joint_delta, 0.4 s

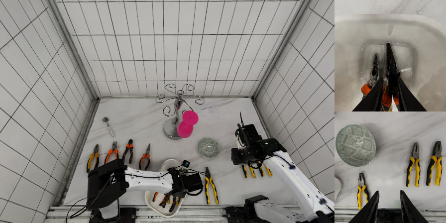R joints 13 61 53 -65 4 13, 211 -267 137, 29 0 -96, 0 -100 0, 39. L joints -76 97 56 -42 -21 -48, 130 19 34, 37 -4 -93, -44 -89 -14, 27. Camera -132 57 884, 65 0 -76, -1 -100 -1

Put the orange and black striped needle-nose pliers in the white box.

R500500500500500500501 L488449543406507484499
